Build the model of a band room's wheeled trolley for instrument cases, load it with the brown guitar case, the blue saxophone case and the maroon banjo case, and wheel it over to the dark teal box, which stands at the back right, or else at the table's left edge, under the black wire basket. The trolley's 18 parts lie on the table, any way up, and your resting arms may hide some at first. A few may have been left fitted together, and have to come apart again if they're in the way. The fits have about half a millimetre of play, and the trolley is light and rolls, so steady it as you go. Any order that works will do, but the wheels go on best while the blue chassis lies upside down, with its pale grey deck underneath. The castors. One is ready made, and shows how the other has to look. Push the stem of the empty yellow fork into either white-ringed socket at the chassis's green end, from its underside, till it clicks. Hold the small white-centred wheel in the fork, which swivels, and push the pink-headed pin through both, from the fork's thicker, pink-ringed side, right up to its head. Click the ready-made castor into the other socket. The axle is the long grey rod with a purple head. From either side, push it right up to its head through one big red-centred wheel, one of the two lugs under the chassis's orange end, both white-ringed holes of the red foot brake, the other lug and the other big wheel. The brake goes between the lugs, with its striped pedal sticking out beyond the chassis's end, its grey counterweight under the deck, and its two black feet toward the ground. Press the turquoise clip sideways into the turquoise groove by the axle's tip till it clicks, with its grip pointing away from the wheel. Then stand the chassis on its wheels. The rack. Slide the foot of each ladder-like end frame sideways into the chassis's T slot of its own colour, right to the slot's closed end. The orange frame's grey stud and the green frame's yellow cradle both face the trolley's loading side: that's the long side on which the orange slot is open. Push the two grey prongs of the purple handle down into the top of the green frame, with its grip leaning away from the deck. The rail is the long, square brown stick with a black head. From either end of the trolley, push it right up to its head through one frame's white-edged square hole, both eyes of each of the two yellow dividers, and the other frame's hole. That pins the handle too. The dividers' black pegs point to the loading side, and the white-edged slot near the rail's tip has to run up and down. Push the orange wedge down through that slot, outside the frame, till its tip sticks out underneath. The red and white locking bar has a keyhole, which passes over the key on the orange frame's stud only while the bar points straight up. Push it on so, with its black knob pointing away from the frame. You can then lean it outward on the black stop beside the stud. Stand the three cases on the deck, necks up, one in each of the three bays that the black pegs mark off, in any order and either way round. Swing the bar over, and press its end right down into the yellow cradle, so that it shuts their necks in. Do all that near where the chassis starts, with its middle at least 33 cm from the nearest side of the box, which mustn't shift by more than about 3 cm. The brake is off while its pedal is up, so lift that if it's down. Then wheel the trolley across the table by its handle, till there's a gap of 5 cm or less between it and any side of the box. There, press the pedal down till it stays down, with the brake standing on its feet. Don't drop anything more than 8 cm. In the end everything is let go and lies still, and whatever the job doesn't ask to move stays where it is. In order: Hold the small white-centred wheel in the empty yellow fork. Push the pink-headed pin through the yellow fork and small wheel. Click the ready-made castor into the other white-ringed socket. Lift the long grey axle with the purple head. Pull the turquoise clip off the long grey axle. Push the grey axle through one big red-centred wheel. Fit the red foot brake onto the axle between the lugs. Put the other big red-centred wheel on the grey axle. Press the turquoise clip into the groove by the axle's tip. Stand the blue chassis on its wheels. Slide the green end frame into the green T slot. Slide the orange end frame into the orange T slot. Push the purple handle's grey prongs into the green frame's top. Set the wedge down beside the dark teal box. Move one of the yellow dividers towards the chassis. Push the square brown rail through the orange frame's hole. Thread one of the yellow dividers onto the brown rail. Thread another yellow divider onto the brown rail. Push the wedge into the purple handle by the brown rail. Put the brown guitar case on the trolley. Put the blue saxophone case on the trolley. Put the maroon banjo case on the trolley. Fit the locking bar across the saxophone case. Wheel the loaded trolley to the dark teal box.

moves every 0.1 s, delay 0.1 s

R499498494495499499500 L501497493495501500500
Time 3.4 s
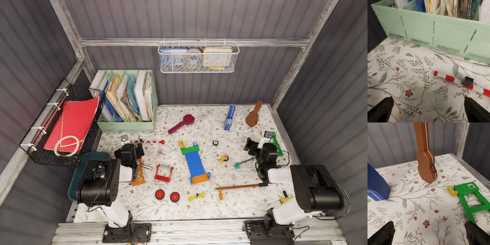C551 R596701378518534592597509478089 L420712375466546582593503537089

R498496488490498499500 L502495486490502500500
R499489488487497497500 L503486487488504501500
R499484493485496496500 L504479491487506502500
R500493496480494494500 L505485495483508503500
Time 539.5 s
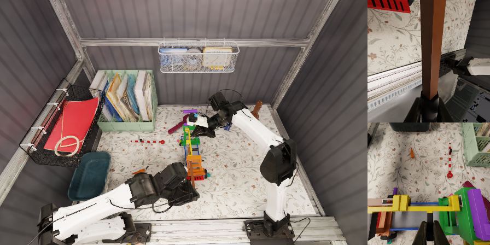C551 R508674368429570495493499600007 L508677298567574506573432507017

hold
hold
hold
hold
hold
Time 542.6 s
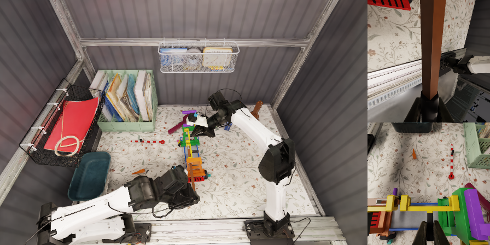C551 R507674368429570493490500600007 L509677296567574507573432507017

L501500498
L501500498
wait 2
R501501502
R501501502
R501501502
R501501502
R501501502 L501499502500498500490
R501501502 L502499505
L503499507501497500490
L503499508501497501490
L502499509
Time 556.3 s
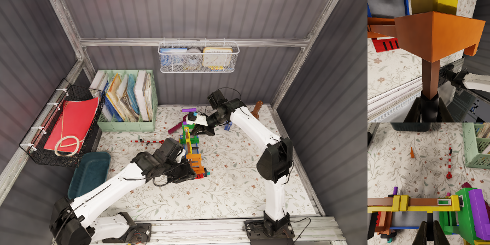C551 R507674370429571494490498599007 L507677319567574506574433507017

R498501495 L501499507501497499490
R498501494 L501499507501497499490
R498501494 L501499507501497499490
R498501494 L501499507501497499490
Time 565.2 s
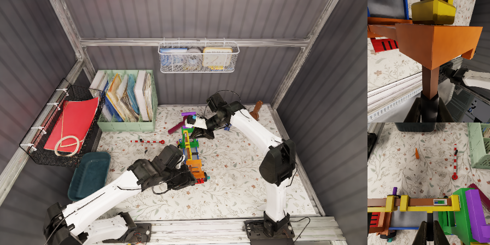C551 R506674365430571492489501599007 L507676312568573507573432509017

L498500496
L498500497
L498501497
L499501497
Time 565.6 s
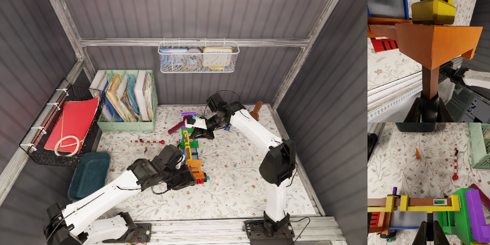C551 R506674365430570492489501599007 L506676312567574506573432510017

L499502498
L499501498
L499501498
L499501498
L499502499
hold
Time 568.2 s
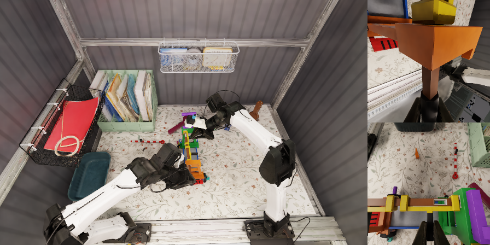C551 R506674365430571492491502600007 L505675312569573503572432509017

R500498498 L501500518504497502490
R499498498 L501499520505497502490
R499498497 L500499521505496502490
R499498497 L500499523505496501490
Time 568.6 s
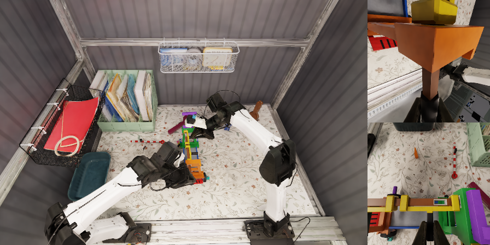C551 R506675366430571493491502600007 L505675313568573501572432509017

R499498496 L500499525505495502490
R499498496 L500499524506494502490
R499498496 L500499524506494502490
R498498496 L500499524507493502490
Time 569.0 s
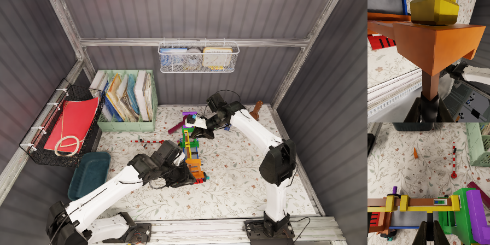C551 R506675366430571493492502600007 L505675313569573499572432509017

R498499496 L500499523507493502490
R498499496 L500499523507493502490
R498498496 L500499524507493502490
R499499496 L500499523507493502490
R498499496 L499499522507493502490
R498498496 L499498520507494501490
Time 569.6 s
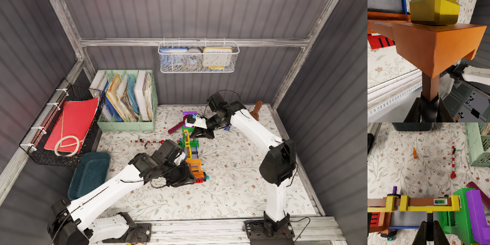C551 R507674366430571494492501600007 L506676314568573499573432509017

R497499495 L499498519507494501490
R498499495 L499498518507494501490
R498499495 L499498518507494501490
R498499494 L499498518506494501490
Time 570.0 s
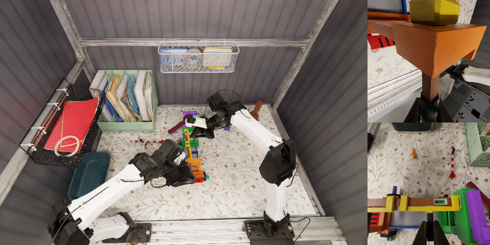C551 R507674367430571494492500600007 L506676314568573499573432509017

R498499494 L499498518506494501490
R498499494 L499498517506494501490
R498499493 L499498516506494500490
R498499493 L499497516506494500490
R498499493 L499498516506494500490
R498499493 L499498516506494500490
R498499493 L499498516506494500490
R498499493 L499498516506494500490
R498499493 L499497516506494500490
R498499493 L499498516506494500490
R498499494 L499497516506494500490
R498499494498498501514 L499497516506494500490
R498499493498498501506 L499498516506494500490
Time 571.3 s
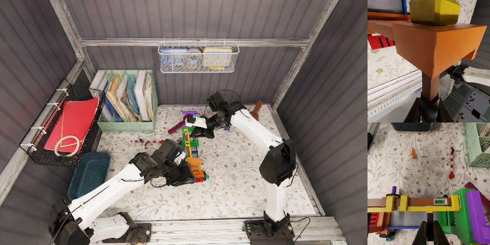C551 R506674367430571495492499600008 L506676314568573499573432509017

R499499494 L499498516506494501490
R504501500 L499497509506498500490
R505502499497502499500 L500497507506499500490
R506502501498502498500 L500496504505500500490
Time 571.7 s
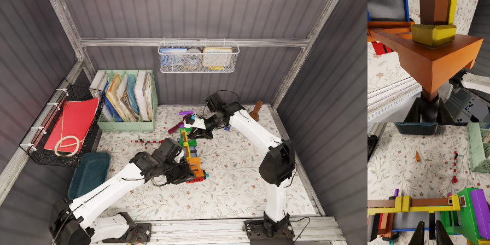C551 R504673365428569492488500599013 L506676317567574504573433512017

R507503502498503498500 L500496503504500500490
R506503502498502498500 L500497503504500500490
R506503502498502498500 L500497503504500500490
R506503502498502498500 L500497502504500500490
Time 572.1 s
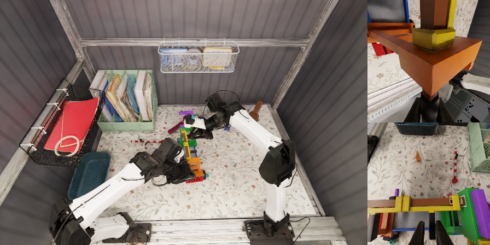C551 R505673364428569491488500599013 L506676318567574505573433512017

R504502502 L500497500
R503502503 L500497498
R502502503 L500497497
R501502504 L500497496
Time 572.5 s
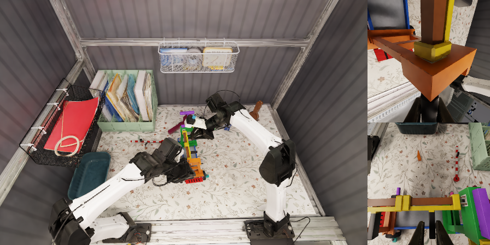C551 R505673364429570490489502599013 L506676319567574508573433511017

R501502504 L501498496
R501502504 L501499496
R500502504 L501500496
R500502503 L501500496
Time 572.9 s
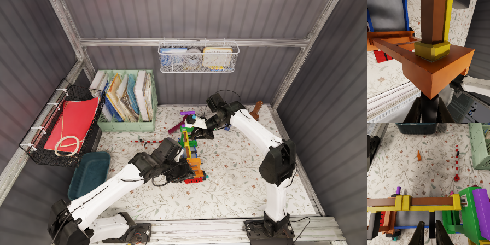C551 R506673364429570490489503599013 L505675319567574509573433510017

R500502503 L501500496
R500502503 L501500497
R500502503 L501500497
R499502503 L501500497
R499502503 L501500497
R500502503 L501500497
R500502503 L501500497
R499501503502500500524 L501500497
R499501502501500500524 L501500497
R498501503502500501513 L501500497
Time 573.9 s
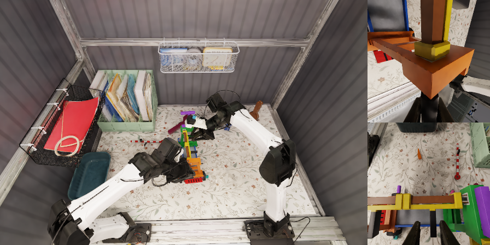C551 R506674364430571490490504599030 L505675319567574509573433510017

R498500504 L501500497
R498500503 L501500498
R498500503 L501500498
R505494498499500499500 L501500498
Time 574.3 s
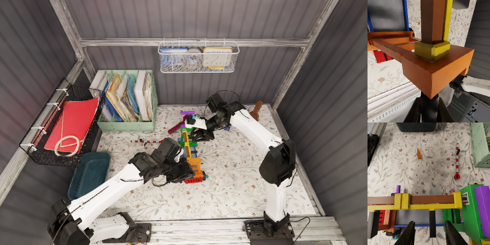C551 R506674364430571491490503599036 L505675319567574509573433510017

R512488493496499497500 L501500498
R515480496496502496500 L501501498
R516474501498505495500 L500500498
R514478507498511491500 L500500498
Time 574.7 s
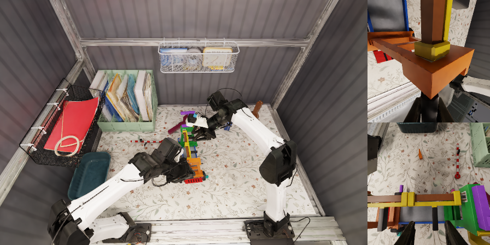C551 R508668364431572491491503600036 L505675319567574509573433510017

R510483510498516488500 L500500498
R503488511497520487500
R499495511496524486500
R494497509496526487500
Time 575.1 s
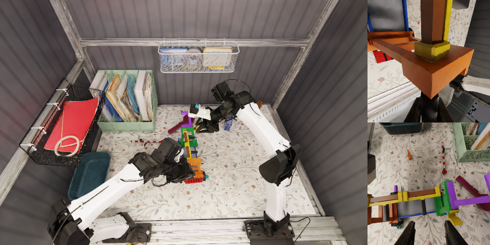C551 R510659368436577506509500600036 L505675319567574508573432510017

R494495509498527488500
R495490512500529492500
R496486514502530494500
R495488517503531497500
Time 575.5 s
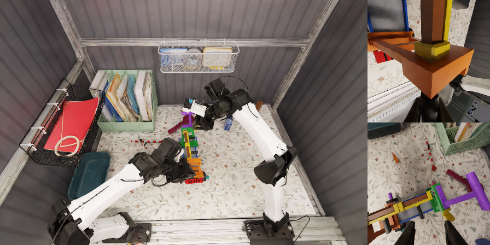C551 R508654369444581519529497596036 L505675319567574508573432510017

R493489520505531499500
R492497523505531501500
R490498527508531503500
R491502528508531505500
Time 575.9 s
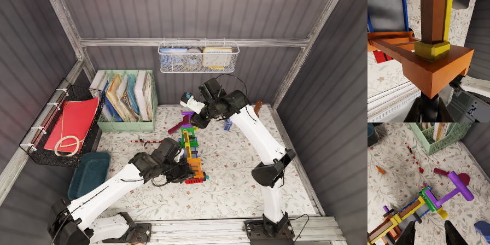C551 R505651372453581536554494584036 L505675319567574508573432510017

R493504526509532505500
R495497522511531508500
R497488520513531510500
R499483517515529512500
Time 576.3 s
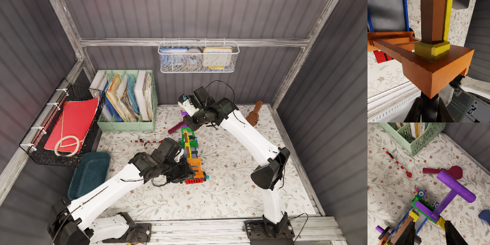C551 R503660377467580550576491564036 L505675319567574508573432510017

R499482516515529513500
R501485513515527512500
R500486511514525513500
R502487508514523512500
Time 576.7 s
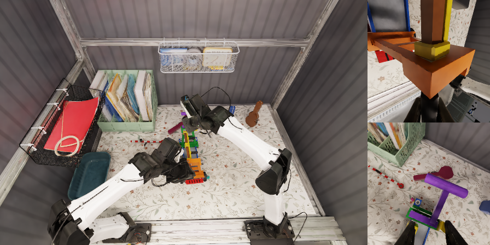C551 R503661378475574562589492546036 L505675319567574508573433510017

R503486507513521512500
R503483506513519512500
R503482506513517512500
R504483504513516511500
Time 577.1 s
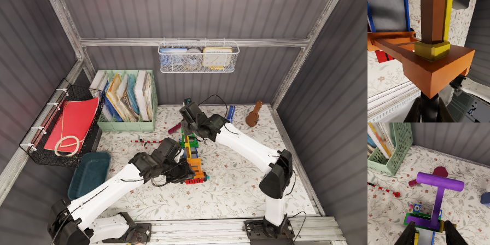C551 R503664378482568571595495529036 L505675319567574508573433510017

R504483503512515511500
R504484502511513510500
R503485501509511508500
R503486500508509506500
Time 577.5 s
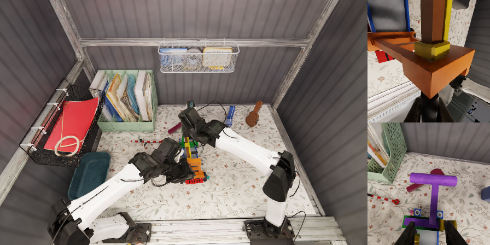C551 R504665378487563577598500517036 L505675319567574508573433510017

R502486500507507505500
R503486501507505504500
R503484502506504504500
R502484502506503503500
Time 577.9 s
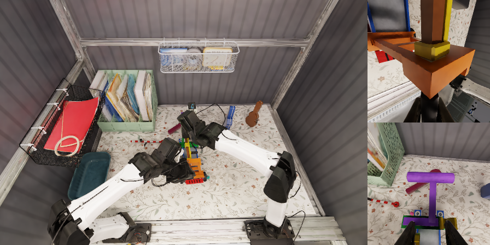C551 R504665377488561578599501514036 L505675319567574508573433510017

R502483502506503503500
R502484502505503503500
R501486501504502502500
R500491501503501502500
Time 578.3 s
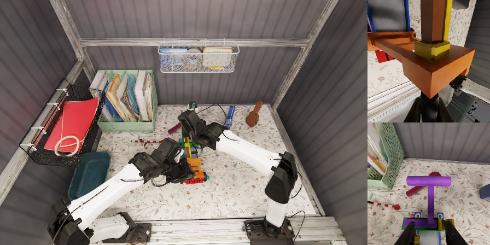C551 R505662378489558580599503512036 L505675319567574508573433510017

R499496501
hold
hold
hold
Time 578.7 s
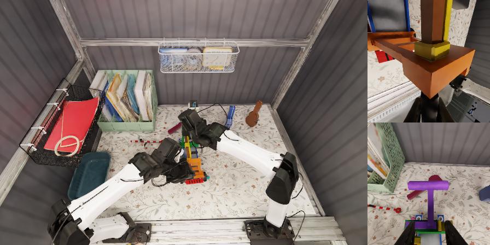C551 R505661378488557582599504512036 L505675319567574508573433510017

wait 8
R499503504500500499500
R498505509
R497508514
R496511517
R494514518
R494514517
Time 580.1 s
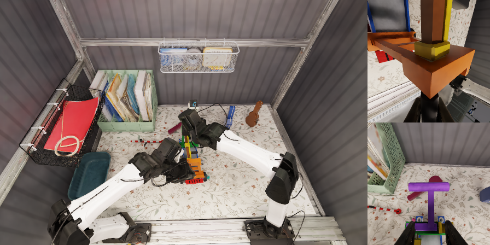C551 R504662380489556582599504511036 L505675319567574508573433510017

R494513516499499498500
R494512515
R495511515
R496513515499500498500
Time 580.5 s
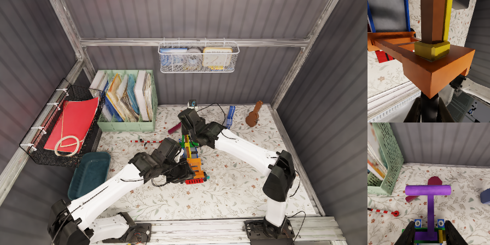C551 R504663382489556582599503511036 L505675319567574508573433510017

R496514515
R495513512
R496511510
R496508509
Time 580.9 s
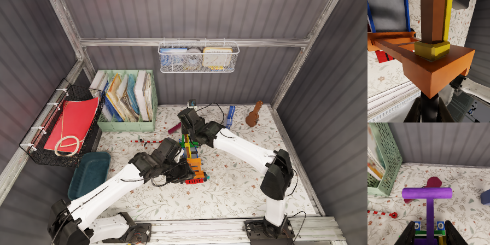C551 R504665383490556582599502511036 L505675319567574508573433510017

R496508509
R496508509
R497508507
R498506503
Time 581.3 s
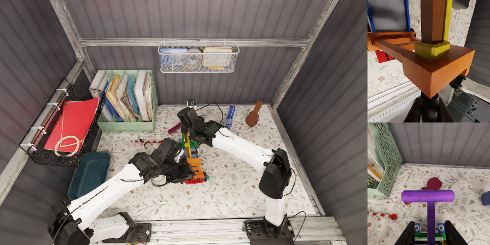C551 R504666385490557582599502511036 L505675319567574508573433510017

R498502501
hold
hold
hold
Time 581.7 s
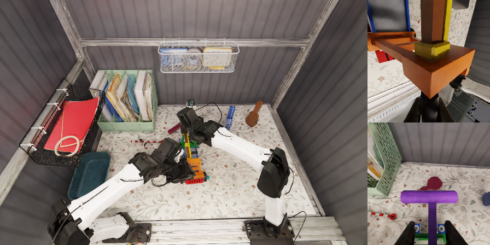C551 R503667386490557582599501511036 L505675319567574508573433510017

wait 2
R501501500
R502502501
R502502501
R502503501
R502503500
R502503499
